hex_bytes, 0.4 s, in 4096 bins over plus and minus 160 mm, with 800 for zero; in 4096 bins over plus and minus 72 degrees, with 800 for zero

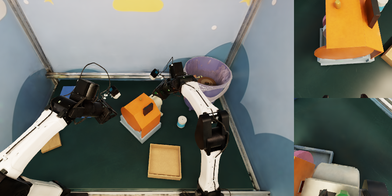R 63 687 626, -57 72 40, 58 1 81, 34. L -143 618 439, 50 74 44, 66 0 -75, 33. Camera 882, 1 76 64, 100 -2 0

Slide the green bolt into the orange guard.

80F76F811807801802FFF800800800800800800A18
